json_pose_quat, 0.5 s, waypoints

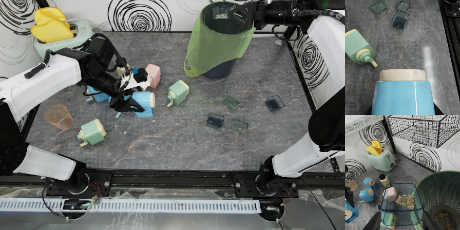R 414 -180 341, 48 82 -32, 77 -57 -29, 53. L 232 104 147, -6 -71 -70, -100 1 8, 57. Camera -129 -1 703, 49 0 -87, 1 -100 0
{"right": {"position": [0.414, -0.180, 0.341], "rotation": [0.364, -0.758, -0.289, -0.458], "gripper": 0.053}, "left": {"position": [0.232, 0.104, 0.147], "rotation": [0.300, 0.660, -0.642, 0.248], "gripper": 0.057}}

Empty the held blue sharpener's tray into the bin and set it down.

{"right": {"position": [0.483, -0.211, 0.335], "rotation": [0.355, -0.811, -0.187, -0.426], "gripper": 0.050}, "left": {"position": [0.202, 0.146, 0.101], "rotation": [0.235, 0.722, -0.594, 0.264], "gripper": 0.040}}
